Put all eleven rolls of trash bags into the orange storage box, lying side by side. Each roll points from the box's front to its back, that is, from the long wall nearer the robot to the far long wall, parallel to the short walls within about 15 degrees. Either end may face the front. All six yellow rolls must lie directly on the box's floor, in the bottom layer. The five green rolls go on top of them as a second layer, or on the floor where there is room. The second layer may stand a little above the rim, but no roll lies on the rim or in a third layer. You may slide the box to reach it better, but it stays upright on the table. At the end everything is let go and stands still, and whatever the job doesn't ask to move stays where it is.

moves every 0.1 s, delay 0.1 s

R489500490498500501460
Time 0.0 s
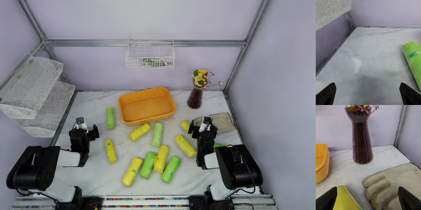C552 R564694371517519597598504482094 L400702368471537588596510528094

R478500481495499502460
R461500464489498505478
R452500454484499508500
R450508445475500509500
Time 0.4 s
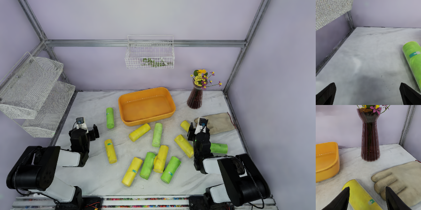C552 R550689363508522597599508490054 L400702368471537588596510528094

R453521441467502509500
R457526440463504507500
R460527437461504506500
R464526435463505505500
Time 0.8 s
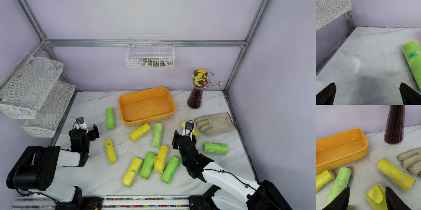C552 R527688346493548588598520497054 L400702368471537588596510528094

R466521435465505504500
R469518440471506503500
R472514446476507502500
R480517458481509498500
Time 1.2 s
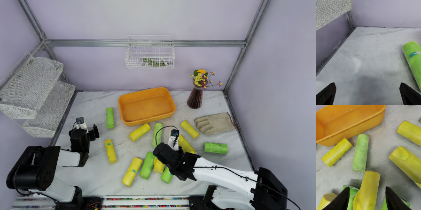C552 R512691330488568572597524494054 L400702368471537588596510528094

R484520468485510494500
R496522484490510491500
R504521494493508491500
R509511499497506494500
